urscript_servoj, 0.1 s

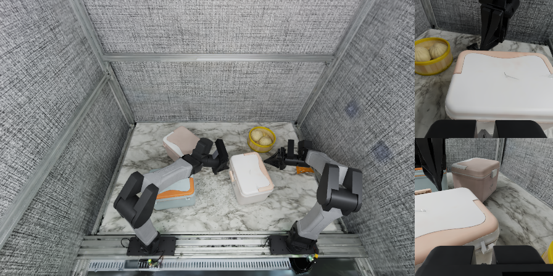R joints -14 101 62 -36 -74 -79, 357 -242 117, 31 91 -27, 95 -30 6, 0. L joints -37 97 64 -2 36 21, 306 -33 146, 18 -87 -46, -98 -21 2, 0. Camera -121 66 900, 63 -1 -77, -1 -100 0
servoj([-0.2527, 1.7624, 1.0792, -0.6367, -1.2873, -1.3718]) # right
rq_move(255) # right
servoj([-0.6412, 1.6905, 1.1149, -0.0283, 0.6297, 0.3642]) # left
rq_move(255) # left

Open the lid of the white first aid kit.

servoj([-0.2436, 1.6910, 0.9986, -0.5670, -1.3230, -1.2231]) # right
servoj([-0.6529, 1.7482, 1.1761, -0.0299, 0.6340, 0.3681]) # left
